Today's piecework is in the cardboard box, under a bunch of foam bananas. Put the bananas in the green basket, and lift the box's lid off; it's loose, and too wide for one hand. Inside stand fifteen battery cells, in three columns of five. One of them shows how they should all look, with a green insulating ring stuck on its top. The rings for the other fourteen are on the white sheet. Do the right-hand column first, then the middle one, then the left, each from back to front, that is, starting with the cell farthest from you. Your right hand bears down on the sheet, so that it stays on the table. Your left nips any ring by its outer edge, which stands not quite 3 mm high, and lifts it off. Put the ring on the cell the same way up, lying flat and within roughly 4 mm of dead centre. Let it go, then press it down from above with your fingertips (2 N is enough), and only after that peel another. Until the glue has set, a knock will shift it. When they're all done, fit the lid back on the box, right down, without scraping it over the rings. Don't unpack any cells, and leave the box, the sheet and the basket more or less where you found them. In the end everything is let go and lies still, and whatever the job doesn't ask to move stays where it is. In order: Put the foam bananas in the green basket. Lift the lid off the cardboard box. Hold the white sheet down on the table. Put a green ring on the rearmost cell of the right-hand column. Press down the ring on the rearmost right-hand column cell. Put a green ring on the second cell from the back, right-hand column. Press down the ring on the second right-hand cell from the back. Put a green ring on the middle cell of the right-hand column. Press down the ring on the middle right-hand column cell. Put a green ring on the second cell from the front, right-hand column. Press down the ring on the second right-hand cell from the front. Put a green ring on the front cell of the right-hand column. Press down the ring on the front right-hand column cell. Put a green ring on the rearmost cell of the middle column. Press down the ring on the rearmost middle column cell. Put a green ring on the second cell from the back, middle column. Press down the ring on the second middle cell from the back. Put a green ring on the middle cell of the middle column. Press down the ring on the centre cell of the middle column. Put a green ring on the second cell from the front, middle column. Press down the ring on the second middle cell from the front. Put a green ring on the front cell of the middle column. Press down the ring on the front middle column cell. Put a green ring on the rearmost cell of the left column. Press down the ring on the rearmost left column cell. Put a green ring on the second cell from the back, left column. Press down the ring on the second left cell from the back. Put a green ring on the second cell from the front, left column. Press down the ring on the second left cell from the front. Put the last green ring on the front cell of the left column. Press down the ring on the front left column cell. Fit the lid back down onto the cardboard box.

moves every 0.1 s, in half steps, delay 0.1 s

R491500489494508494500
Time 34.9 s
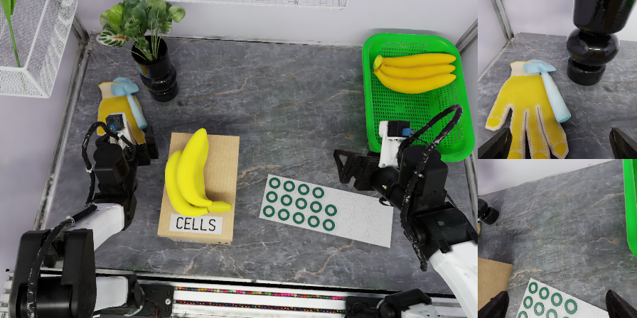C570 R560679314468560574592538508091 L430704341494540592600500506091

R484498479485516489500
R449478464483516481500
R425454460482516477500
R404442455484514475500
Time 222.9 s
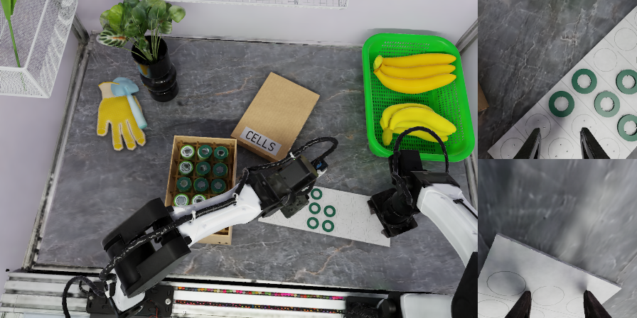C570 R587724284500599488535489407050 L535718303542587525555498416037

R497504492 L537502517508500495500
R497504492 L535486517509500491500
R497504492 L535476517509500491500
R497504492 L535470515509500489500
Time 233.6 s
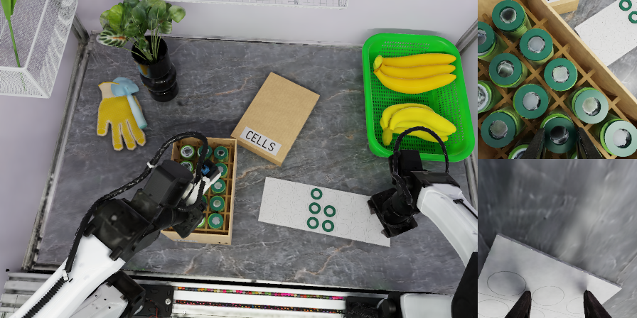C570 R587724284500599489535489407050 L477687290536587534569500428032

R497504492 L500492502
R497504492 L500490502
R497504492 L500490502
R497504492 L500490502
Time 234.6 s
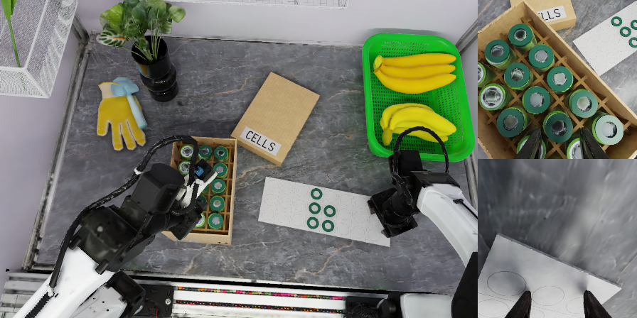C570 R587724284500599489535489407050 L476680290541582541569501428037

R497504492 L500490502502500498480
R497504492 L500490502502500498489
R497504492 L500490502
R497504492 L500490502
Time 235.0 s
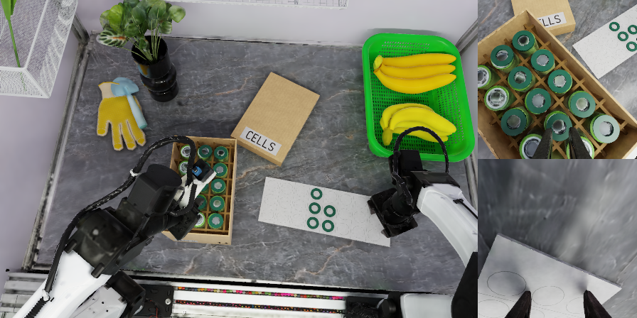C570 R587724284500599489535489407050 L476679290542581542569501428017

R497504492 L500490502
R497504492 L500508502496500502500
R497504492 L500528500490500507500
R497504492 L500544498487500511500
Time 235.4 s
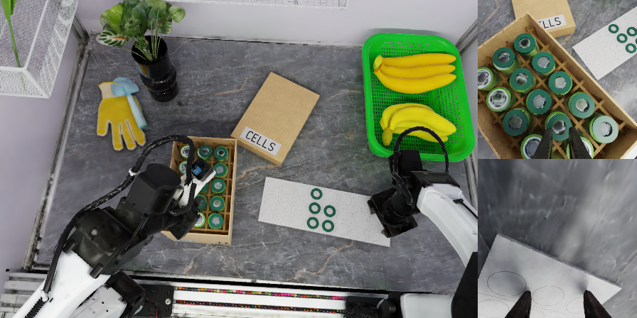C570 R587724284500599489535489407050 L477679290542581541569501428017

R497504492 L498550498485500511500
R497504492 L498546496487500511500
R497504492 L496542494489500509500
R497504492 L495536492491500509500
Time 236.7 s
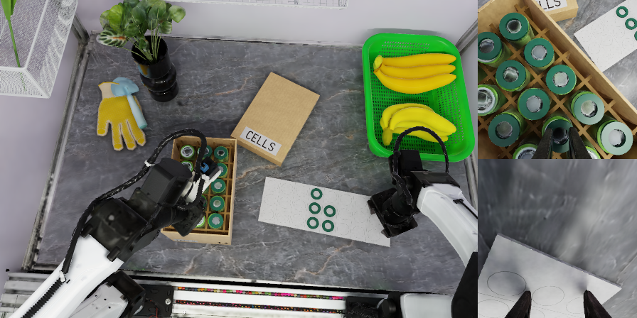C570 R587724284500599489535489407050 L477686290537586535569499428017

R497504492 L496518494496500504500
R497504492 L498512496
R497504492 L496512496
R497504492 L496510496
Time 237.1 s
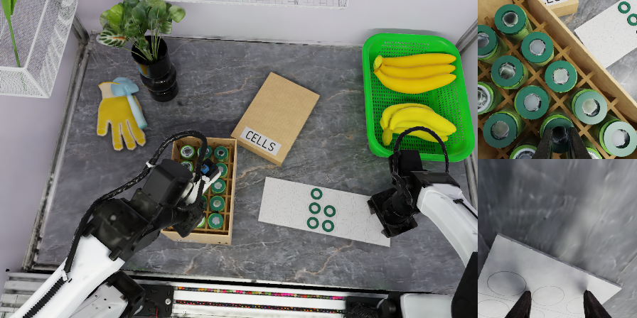C570 R587724284500599489535489407050 L477687290536587534569499428017

R497504492 L494510496
R497504492 L500490500504500498500
R497504492 L502468504509500491500
R497504492 L502448502517500487500
R497504492 L502428502523500482500
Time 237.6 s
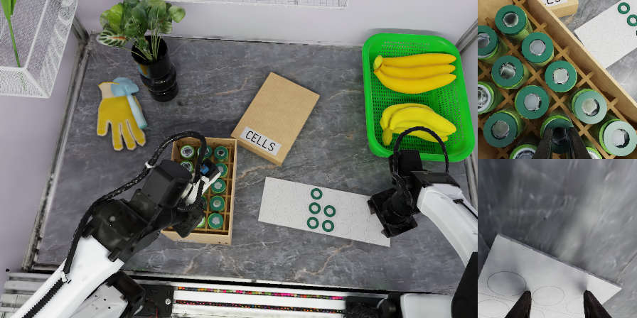C570 R587724284500599489535489407050 L477686290537586536569500428017

R497504492 L508416503519496485521
R497504492 L513410507513492489521
R497504492 L573424512511494489512
R497504492 L631446512509498487500
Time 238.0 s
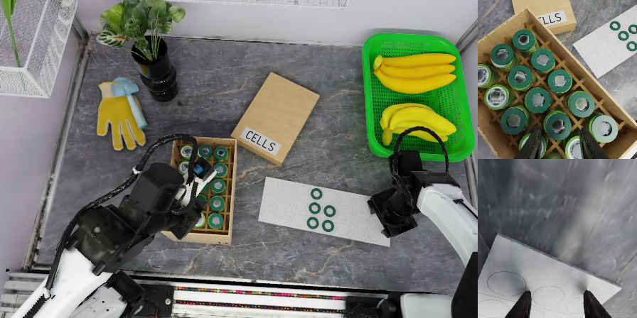C570 R587724284500599489535489407050 L479676290541581542570501429037

R497504492 L673482503507506485500
R497504492 L687496510507504483500
R497504492 L684514514508504479500
R497504492 L684514516512504473500
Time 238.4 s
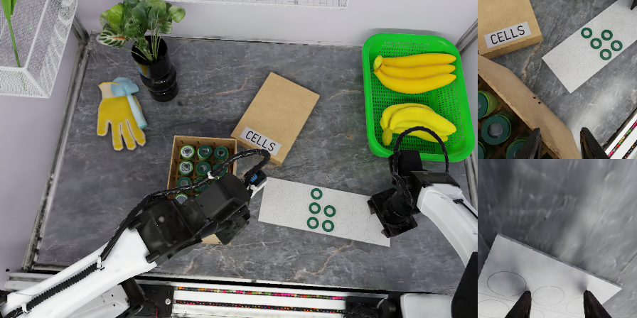C570 R587724284500599489535489407050 L502683286542585533562500422037

R497504492 L676534515510504473500
R497504492 L669550511508504477500
R497504492 L657552510506504479500
R497504492 L649548509506504479500
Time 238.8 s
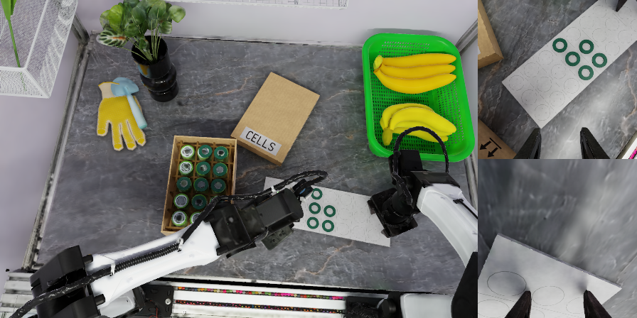C570 R587724284500599489535489407050 L524699284543585529558499418037

R497504492 L631538510507504481500
R497504492 L617536509505504484500
R497504492 L587532509503502490500
R497504492 L563532509504500494500
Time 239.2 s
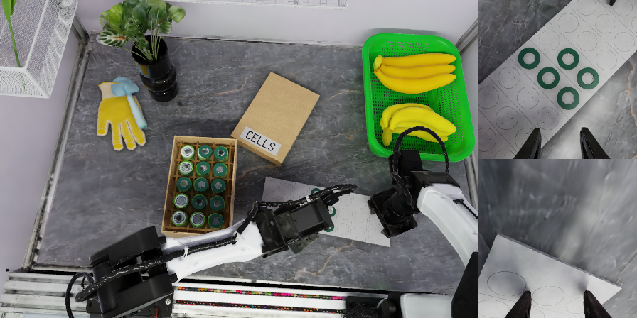C570 R587724284500599489535489407050 L539714283543586526555498416037

R497504492 L545520509502500496500
R497504492 L537512507504500496500
R497504492 L535494509503498492500
R497504492 L535482507505498490500
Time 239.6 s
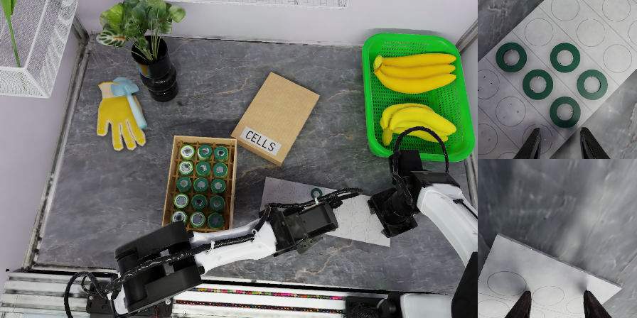C570 R587724284500599489535489407050 L541722283540588525554499416037

R497504492 L535476509505498490500
R497504492 L533476508505500490500
R497504492 L533476508505500490500
R497504492 L529478508505500490500
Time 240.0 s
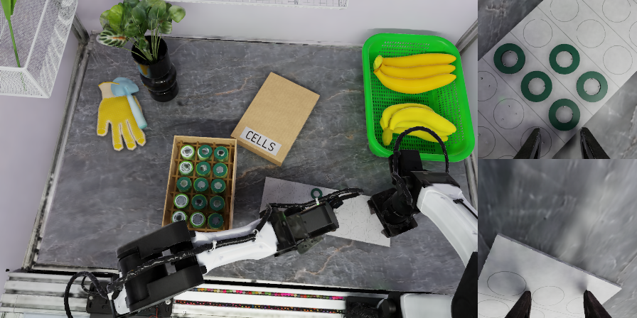C570 R587724284500599489535489407050 L542722283540588525554499416037

R497504492 L527480508505500492500
R497504492 L516488505504498494500
R497504492 L508494503
R497504492
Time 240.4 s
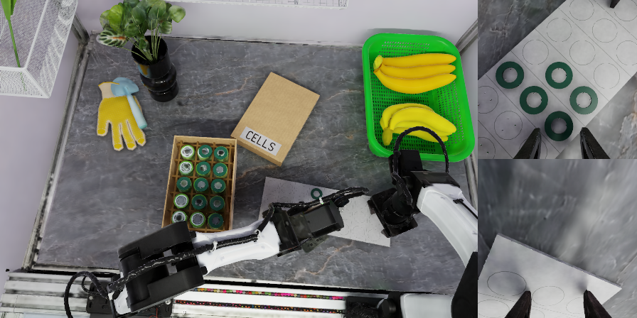C570 R587724284500599489535489407050 L545719284544586527554499416037

R497504492
R497504492
R497504492
R497504492
R497504492 L498508500498500502500
R497504492 L498516502
R497504492 L496522502498500506500
R497504492 L496526502496500506500
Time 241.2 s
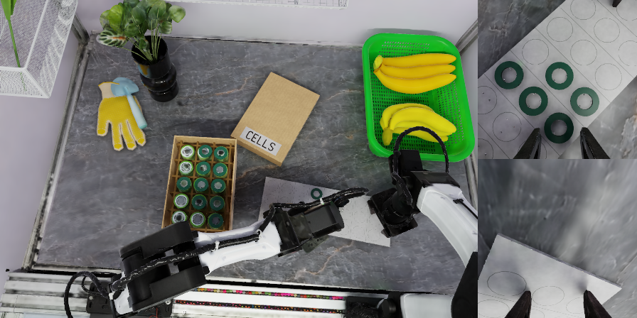C570 R587724284500599489535489407050 L545721284543586527555499416037

R497504492 L496518502
R497504492 L496512502
R497504492 L496510502
R497504492 L496512502498500504500
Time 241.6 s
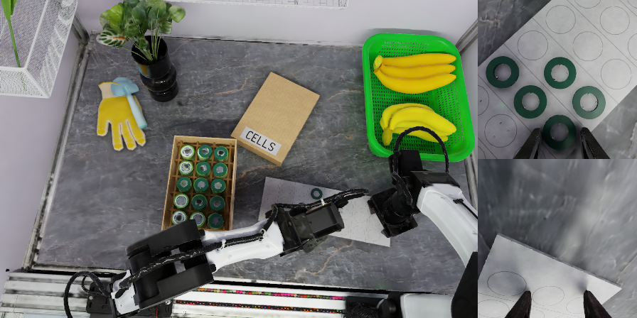C570 R587724284500599489535489407050 L545723284541587526555499416037

R497504492 L496512502
R497504492 L494508502
R497504492 L492506501
R497504492 L492508501
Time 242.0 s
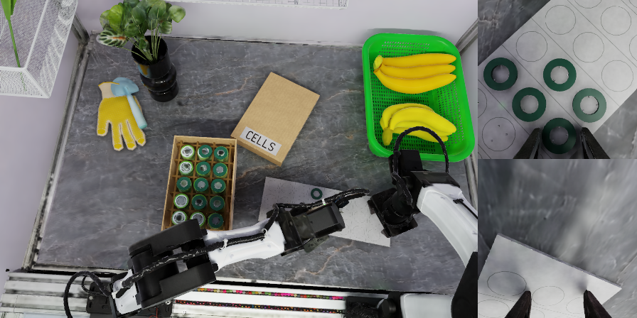C570 R587724284500599489535489407050 L546724284541587526555500416037

R497504492 L492508501
R497504492 L492508501
R497504492 L492506501
R497504492 L492506501
R497504492 L492506499
R497504492 L494506496
R497504492 L494506496
R497504492 L494506496
R497504492 L494506496
R497504492 L494506496
R497504492 L494506496
R497504492 L494506498
R497504492 L494506498
R497504492 L494506498
R497504492 L494506498
R497504492 L496504498
R497504492 L496504498
R497504492 L496504498
R497504492 L498504498
R497504492 L498504498
R497504492 L498504498
R497504492 L496504498500500500488
R497504492 L498504500500500500488
R497504492 L498504498498500500492
R497504492 L496504498
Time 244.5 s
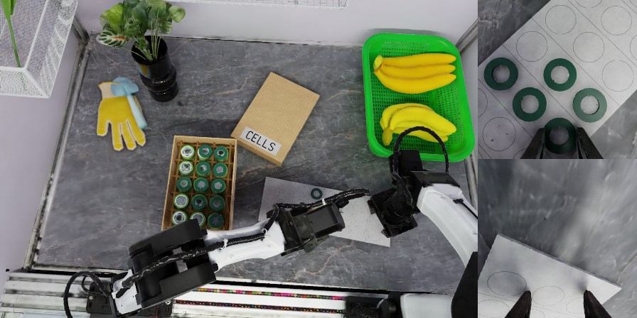C570 R587724284500599489535489407050 L546724284541587527555500416030

R497504492 L498504498
R497504492 L498504498
R497504492 L505484508502498494506
R497504492 L513466519505496488500
R497504492 L512450523505496486500
R497504492 L510436527507494483500
R497504492 L489420517502498498500
R497504492 L471406508497500512500
R497504492 L440362507499498510500
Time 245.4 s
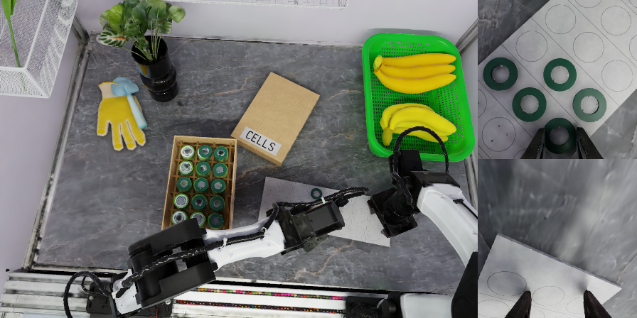C570 R587724284500599489535489407050 L546723284540588525555499416030

R499506492 L408330505504494504500
R499504492 L390314500509492489500
R499504492 L379320497513490481500
R499504492 L367344494513490483500
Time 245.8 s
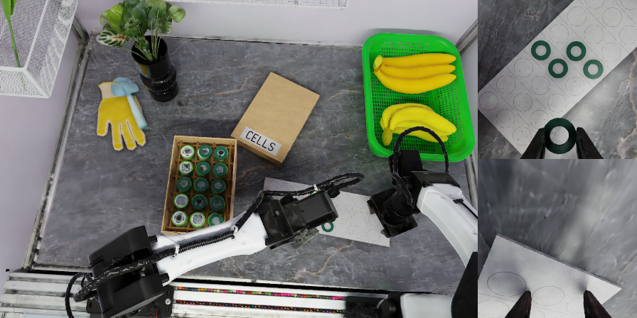C570 R587724284499599488535489407050 L529699283535590525557500418030

R499504492 L363360494513490485500
R499504492 L361378495515490483500
R499504492 L357390491517492481500
R499504492 L357424489516492479500
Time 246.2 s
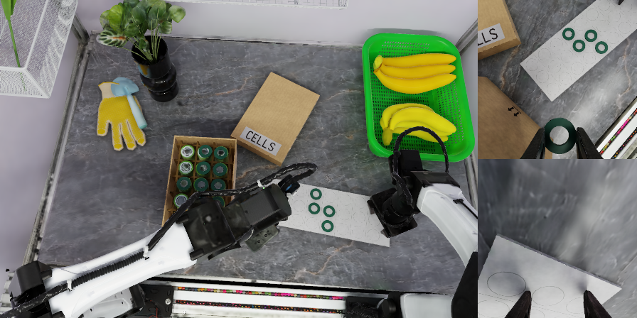C570 R587724284500599488535489407050 L505682281538587531562501422029

R499504492 L363446486516494479500
R499504492 L381472489515494481500
R499504492 L399480490513496481500
R499504492 L432496497509496485500
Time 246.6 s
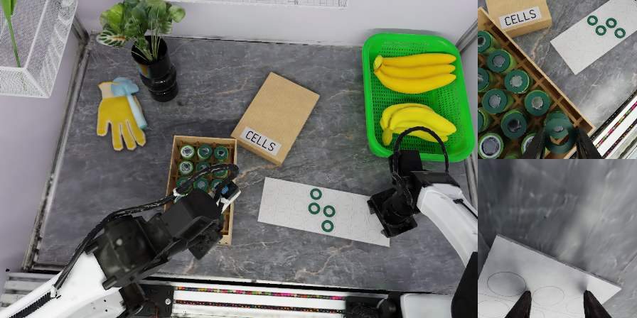C570 R587724284500599488535489407050 L484678279540584537567501426030

R499504492 L456508501507498491500
R499504492 L486512505504500494500
R499504492 L503510510504502496500
R499504492 L511496513507502491500
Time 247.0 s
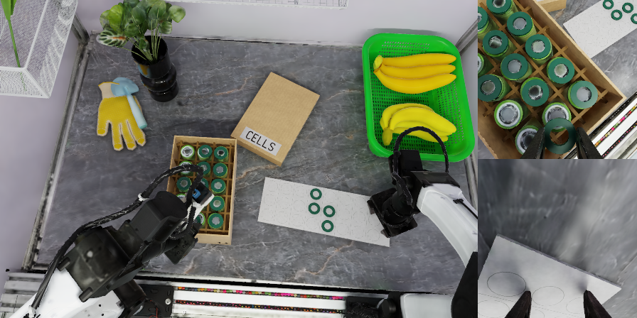C570 R587724284500599488535489407050 L474683278537586536570500428030

R499504492 L515484515511502489500
R499504492 L515476515513500485500
R499504492 L515472515513500485500
R499504492 L515470515515500485500
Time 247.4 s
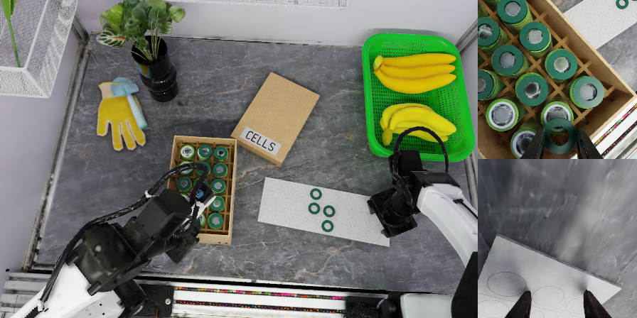C570 R587724284500599488535489407050 L474685278535588533569500428030

R499504492 L515470515515500485500
R499504492 L515472515513500485500
R499504492 L513478513511500489500
R499504492 L511486511508500493500
R499504492 L506494506
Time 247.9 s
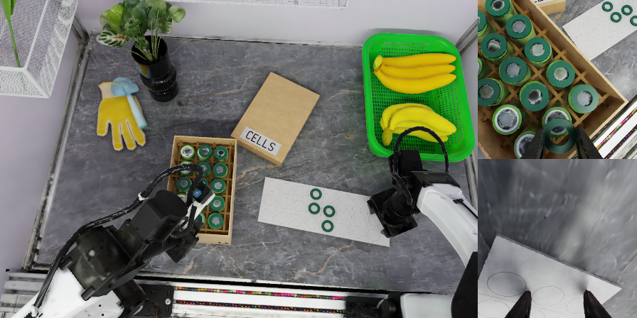C570 R587724284500599488535489407050 L475682279539584537569500428030

R499504492 L502496504
R499504492
R499504492
R499504492
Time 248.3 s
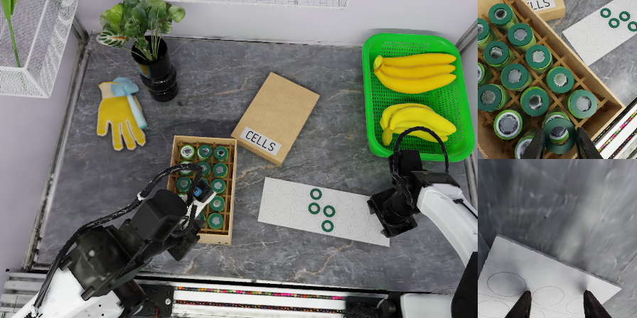C570 R587724284500599489535489407050 L476682280541583539569500428030

R499504492 L498510500496500504500
R499504492 L498518502492498507500
R499504492 L498520502492498507500
R499504492 L496522502492498507500
R499504492 L496524500493498509500
R499504492 L496524502491498509500
R499504492 L498518502492498507500
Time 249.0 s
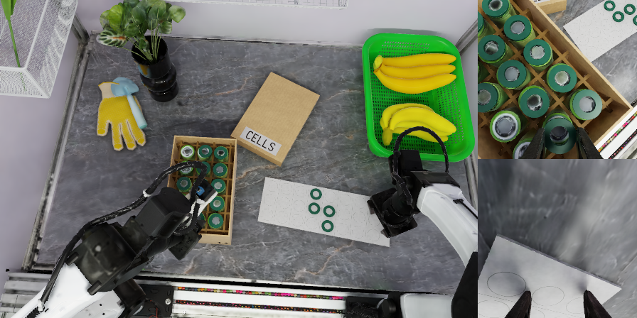C570 R587724284500599489535489407050 L476684280538585536569500428030

R499504492 L498516500494498504500
R499504492 L496512498
R499504492 L496514498494498504500
R499504492 L496514498494498504500
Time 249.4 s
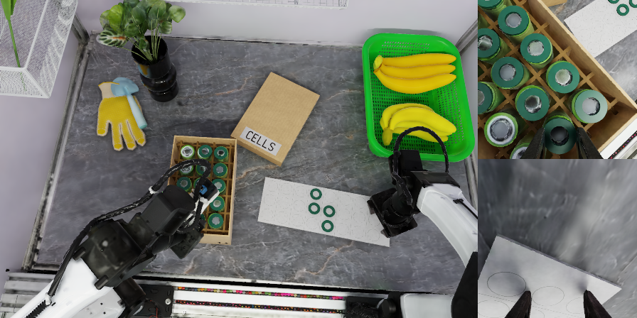C570 R587724284500599489535489407050 L476686280536587534570500428030

R499504492 L496512498494498504500
R499504492 L496510498
R499504492 L496508498
R499504492 L496508498
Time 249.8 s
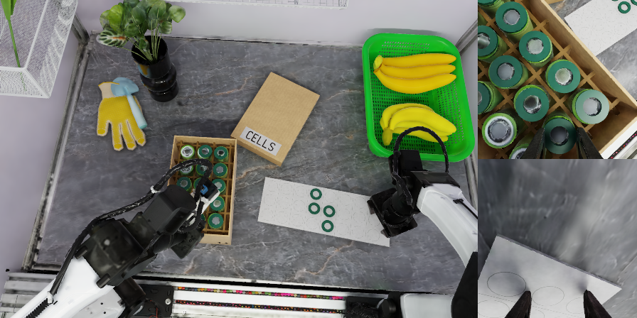C570 R587724284500599489535489407050 L476687280535587534570500428030

R499504492 L496508498
R499504492 L496506498
R499504492 L496506498
R499504492 L496506498
R499504492 L498504496
R499504492 L498502496
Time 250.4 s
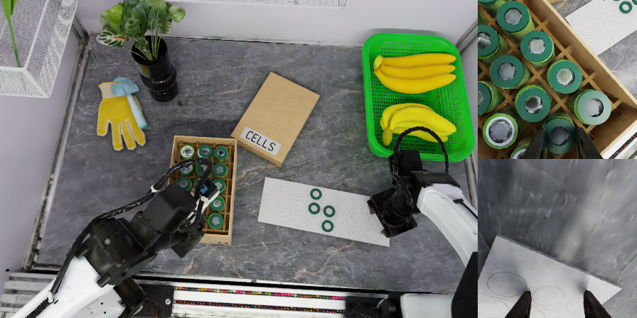C570 R587724284500599489535489407050 L476687281535587534570500429030

R499504492 L498502496
R499504492 L498502496
R499504492 L498502496
R499504492 L498502496
R499504492 L498502496
R499504492 L498502496
R499504492 L498502496
R499504492 L498502496
R499504492 L498502496
R499504492 L498502496
R499504492
R499504492 L506488506506500496500
R499504492 L513474513511500491500
R499504492 L511476513509500491514
R499504492 L509480513508500493507
R499504492 L509480513510500493500
R499504492 L513478515509502491500
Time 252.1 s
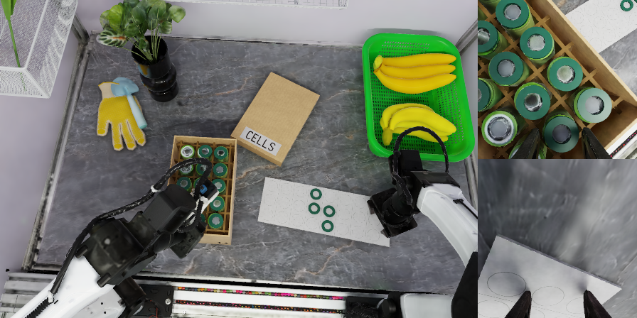C570 R587724284500599489535489407050 L475688280534588533570499429038

R499504492 L515476517511502491500
R499504492 L515476517511502491500
R499504492 L515476517511500491500
R499504492 L513448515519500483500
R499504492 L509420509526500476500
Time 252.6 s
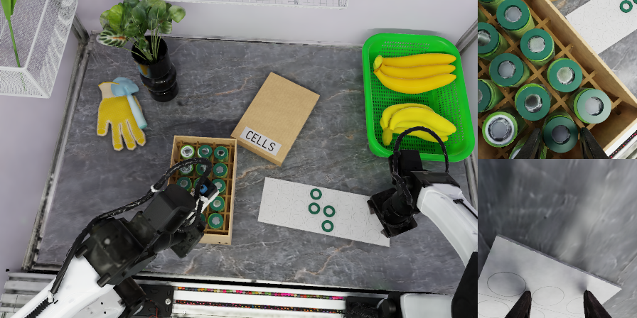C570 R587724284500599489535489407050 L476687281535587534570499429037

R499504492 L502432504523500480500
R499504492 L500458500513500487500
R499504492 L498492500504500498480
R499504492 L500504502500500502480
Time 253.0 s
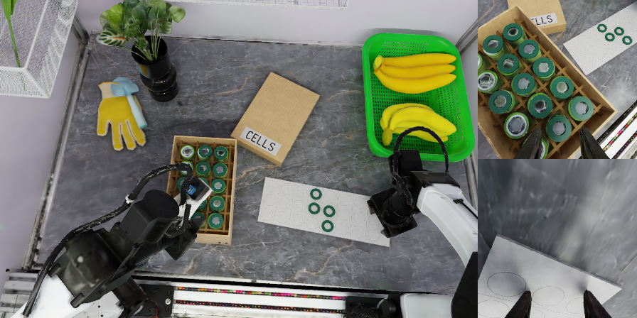C570 R587724284500599489535489407050 L476677281545578543570499429028

R499504492 L500506502500500502489
R499504492 L500504502
R499504492 L500504502
R499504492 L500504502
R499504492 L498522498494500506500
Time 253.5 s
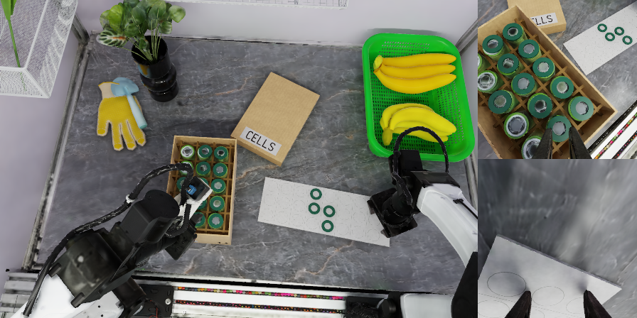C570 R587724284500599489535489407050 L476677281544579543570499429017

R499504492 L496540496489502513500
R499504492 L496554494485502515500
R499504492 L493562490481502519500
R499504492 L491550491485500515500
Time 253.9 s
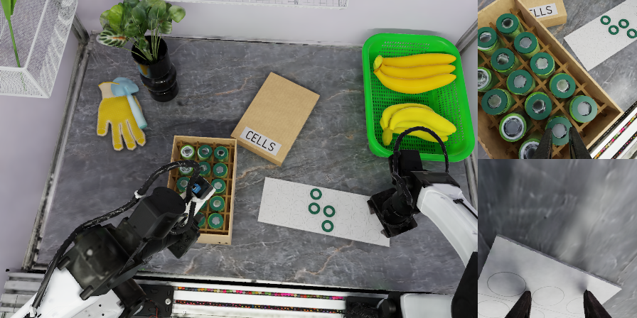C570 R587724284500599489535489407050 L477681281541582539570499429017

R499504492 L491536493489500511500
R499504492 L489528493491500509500
R499504492 L491524491492500507500
R499504492 L491526491493500509500
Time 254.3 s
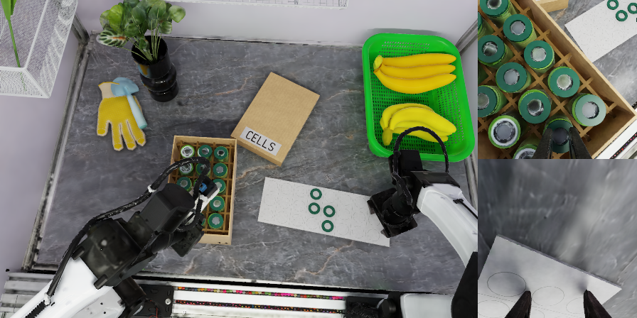C570 R587724284500599489535489407050 L477685281537586536570499429017

R499504492 L489528491493500509500
R499504492 L489524491492500507500
R499504492 L489520491494500506500
R499504492 L491518491494500506500
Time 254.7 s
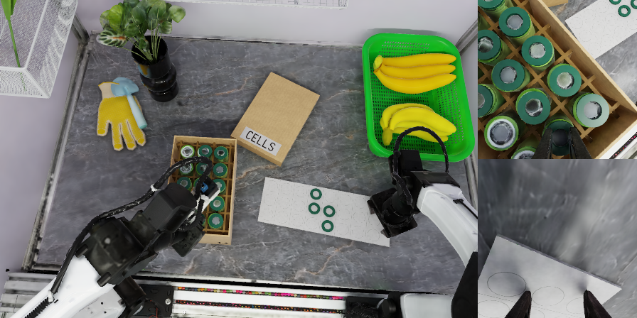C570 R587724284500599489535489407050 L476687281536587534570499429017

R499504492 L491518491494500506500
R499504492 L491518491494500504500
R499504492 L491518491494500504500
R499504492 L491518491494500504500
R499504492 L491516491494500506500
R499504492 L489516491494500506500
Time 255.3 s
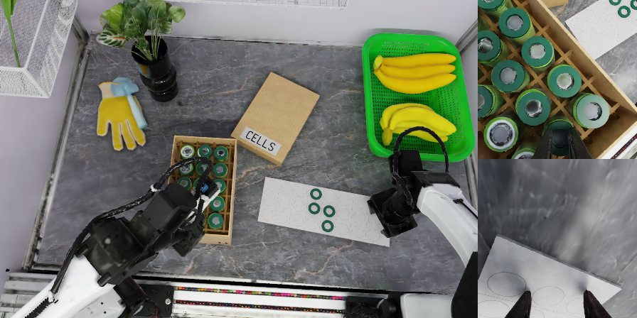C570 R587724284500599489535489407050 L477687281536587535570499429017

R499504492 L489516491494500506500
R499504492 L496492498504500498500
R499504492 L502468504511500489500
R499504492 L502450502515500485500
R499504492 L500430502521500480500
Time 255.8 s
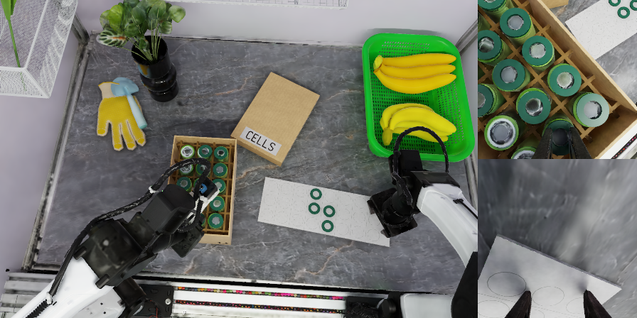C570 R587724284500599489535489407050 L476686281537586536570499429017

R499504492 L506418506519498481521
R499504492 L513410509517496485521
R499504492 L570420525515500485511
R499504492 L621436537513502483500
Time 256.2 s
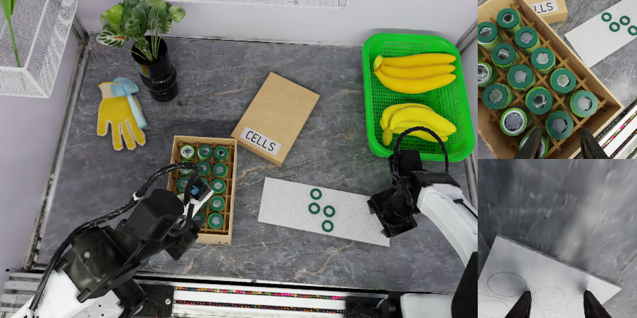C570 R587724284500599489535489407050 L477677281542581541570500429037

R499504492 L662468544509508485500
R499504492 L678478551509508483500
R499504492 L683486552512508477500
R499504492 L682486550514508473500
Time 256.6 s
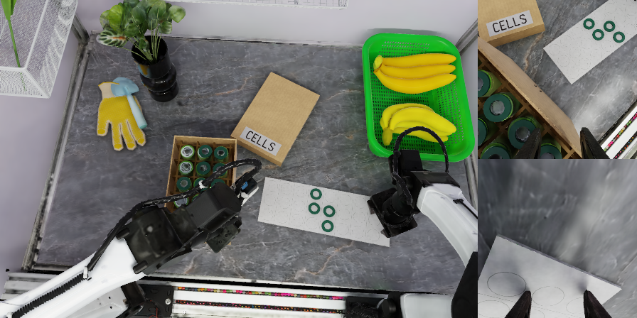C570 R587724284500599489535489407050 L500684284540585533563501422037

R499504492 L676506549512506473500
R499504492 L670526545510506475500
R499504492 L662538542510506477500
R499504492 L656542540508506477500
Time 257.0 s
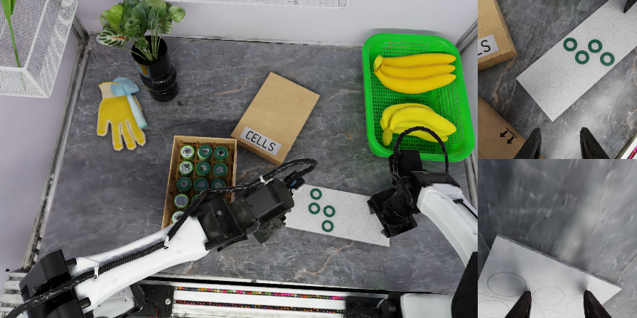C570 R587724284500599489535489407050 L521697288541586530559500419037

R499504492 L647534537508506477500
R499504492 L641528535508506479500
R499504492 L623522529507506481500
R499504492 L610524524505506484500
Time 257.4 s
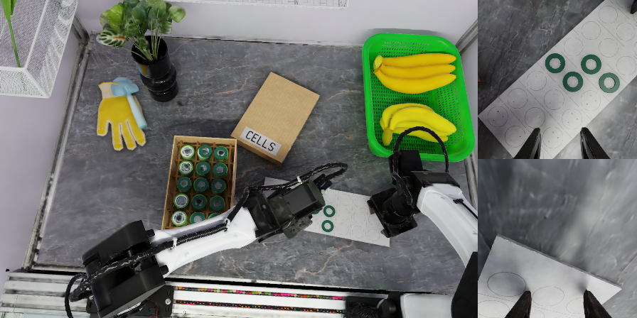C570 R587724284500599489535489407050 L535710291541587528556500417037

R499504492 L580524518503504488500
R499504492 L559524514503502492500
R499504492 L545514509503502492500
R499504492 L543502509503502492500
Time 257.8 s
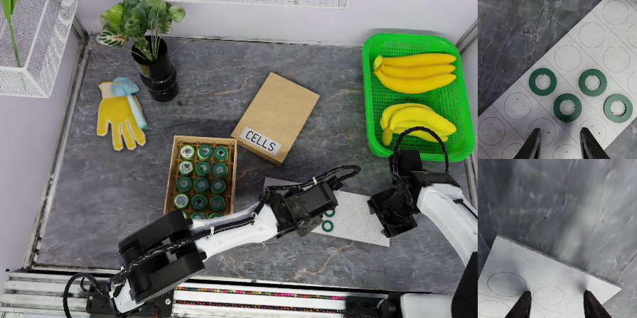C570 R587724284500599489535489407050 L542720292539588526555500417037

R499504492 L543486509503502488500
R499504492 L543476511505502486500
R499504492 L541472509505502486500
R499504492 L539472509505502486500
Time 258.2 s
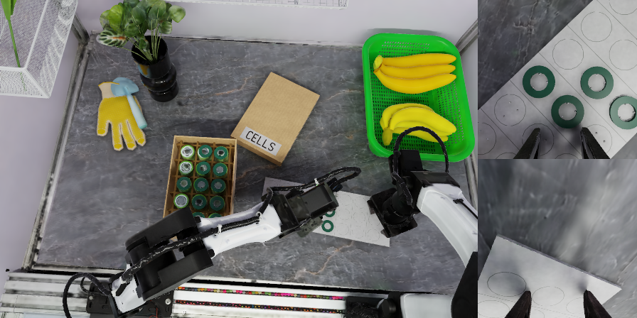C570 R587724284500599489535489407050 L542723292538589526555501417037

R499504492 L539472509505502488500
R499504492 L539472509505502488500
R499504492 L535476507505502488500
R499504492 L520488502503502492500
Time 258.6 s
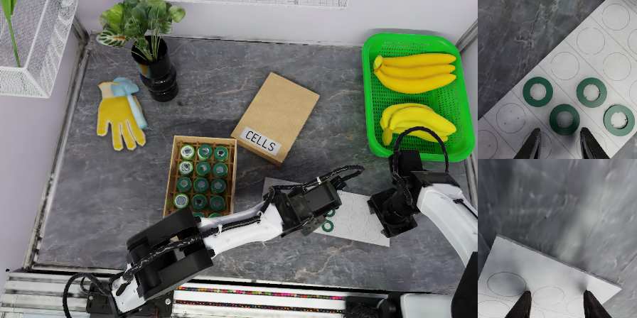C570 R587724284500599489535489407050 L545720294541587527555500417037

R499504492 L508498499
R499504492
R499504492
R499504492
